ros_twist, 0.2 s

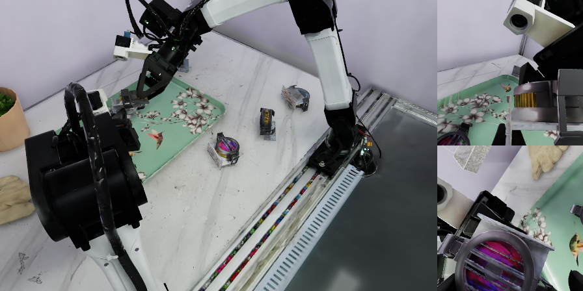R 373 6 168, -9 92 -38, 62 -25 -75, 92. L 378 62 152, 63 -77 -3, -76 -63 19, 2. Camera -127 331 648, 43 -51 -75, -76 -65 1

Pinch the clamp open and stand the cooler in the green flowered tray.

right_twist: {linear: {x: 0.000, y: 0.014, z: -0.005}, angular: {x: 0.01, y: 0.00, z: 0.01}}
right_gripper: {position: 0.092}
left_twist: {linear: {x: 0.000, y: 0.000, z: 0.000}, angular: {x: 0.00, y: 0.00, z: 0.00}}
left_gripper: {position: 0.000}
